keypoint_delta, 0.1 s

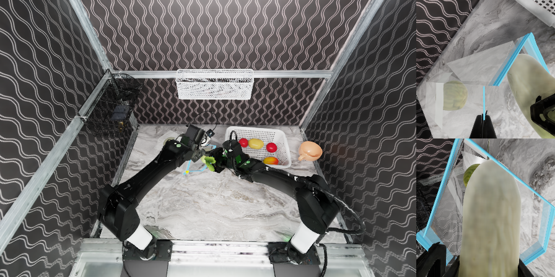R -17 698 458, -74 48 48, 24 84 -49, 47. L -69 655 489, 8 74 67, 66 46 -59, 1. Camera 884, -1 77 64, 100 1 0

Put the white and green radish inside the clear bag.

R485516513501498500496492506 L500500500497499502503503497
